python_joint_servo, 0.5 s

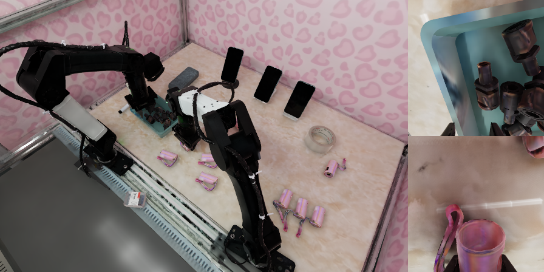R joints 63 128 101 -64 0 74, 197 72 19, -1 -1 -100, -20 -98 1, 30. L joints -7 77 50 -65 0 -75, 201 280 72, -3 0 -100, 93 -37 -2, 28. Camera -169 -224 733, 49 31 -81, 53 -84 0
right.servo_j([1.091, 2.235, 1.759, -1.109, -0.002, 1.290])
right.gripper.move(0.030)
left.servo_j([-0.126, 1.346, 0.880, -1.126, 0.008, -1.302])
left.gripper.move(0.028)

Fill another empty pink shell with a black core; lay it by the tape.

right.gripper.move(0.000)
left.servo_j([-0.123, 1.339, 0.909, -1.148, 0.005, -1.298])
left.gripper.move(0.029)
